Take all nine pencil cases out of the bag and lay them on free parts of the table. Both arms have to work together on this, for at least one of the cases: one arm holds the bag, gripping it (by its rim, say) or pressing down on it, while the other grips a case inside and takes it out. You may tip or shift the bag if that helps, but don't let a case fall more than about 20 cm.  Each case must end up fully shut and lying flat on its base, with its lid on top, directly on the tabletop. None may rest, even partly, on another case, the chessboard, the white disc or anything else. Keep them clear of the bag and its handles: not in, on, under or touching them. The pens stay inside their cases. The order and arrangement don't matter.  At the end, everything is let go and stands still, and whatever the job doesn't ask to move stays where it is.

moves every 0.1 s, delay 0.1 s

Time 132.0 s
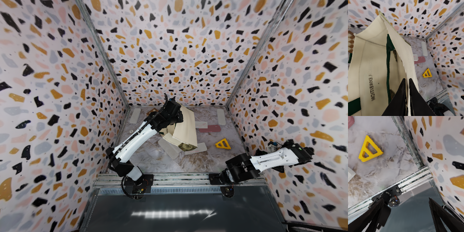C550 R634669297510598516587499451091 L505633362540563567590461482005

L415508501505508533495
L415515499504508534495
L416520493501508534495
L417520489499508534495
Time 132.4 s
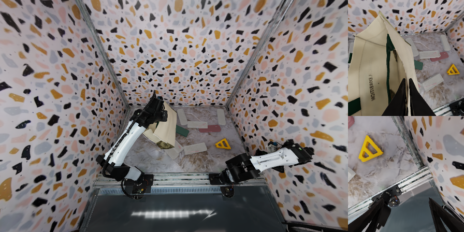C550 R634669297510598516587499451091 L478637366523570567597488479005

L419519482497509533495
L420519477496510533495
R507496518500489500500 L436523475495510528495
R513491537500478499500 L453528476495509523495
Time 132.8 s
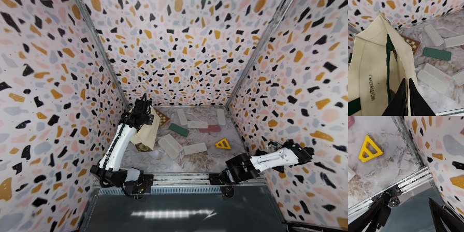C550 R634669298510598516587499452091 L452645364505577564597513477005

R517488554500469497500 L476531483497509516495
R516486560500467495500 L488530491499507511495
R509487564501467494500 L494525498503505508495
R505489566501467494500 L496521502505503506495
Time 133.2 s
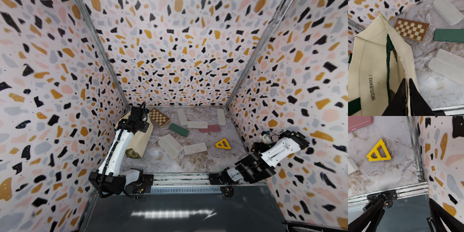C550 R638667315504598518598499482091 L444658359498582557593523470005

R496492569501466494500 L496516502506502505495
R491494571501466494500 L496519500503501504495
R482497573502466494500 L496520498501501504495
R476498573502466495500 L496522495499501504495
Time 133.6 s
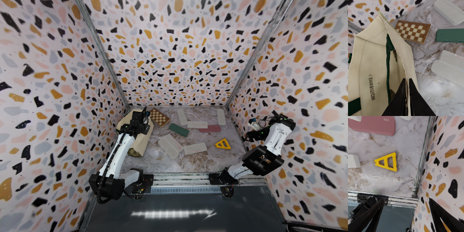C550 R636666339500598519598496521091 L444663361498578563592526471005

R466501571502467495500 L495518492497501504495
R460502571503467495500 L495515490495501504495
R451505566503468495500 L496515491494500503540
R446506563503468495500 L496514491494500503540
